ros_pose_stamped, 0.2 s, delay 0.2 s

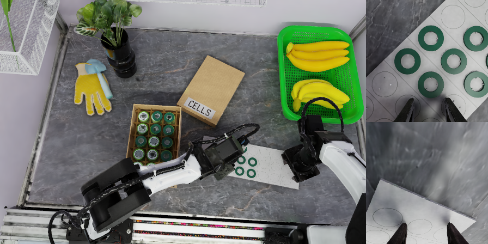R 216 -298 18, -10 0 -100, -91 -41 9, 50. L 235 -74 18, 25 -37 -89, -81 -59 2, 37. Camera 43 53 901, 34 2 -94, 6 -100 0
right_pose: {position: {x: 0.2163, y: -0.2975, z: 0.0183}, orientation: {x: 0.838, y: -0.543, z: -0.041, w: 0.026}}
right_gripper: {position: 0.0496}
left_pose: {position: {x: 0.2351, y: -0.0738, z: 0.0180}, orientation: {x: 0.869, y: -0.437, z: 0.202, w: 0.111}}
left_gripper: {position: 0.0372}

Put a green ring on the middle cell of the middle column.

right_pose: {position: {x: 0.2132, y: -0.2965, z: 0.0163}, orientation: {x: 0.836, y: -0.545, z: -0.047, w: 0.029}}
right_gripper: {position: 0.0498}
left_pose: {position: {x: 0.2441, y: -0.0927, z: 0.0359}, orientation: {x: 0.863, y: -0.429, z: 0.237, w: 0.123}}
left_gripper: {position: 0.0375}
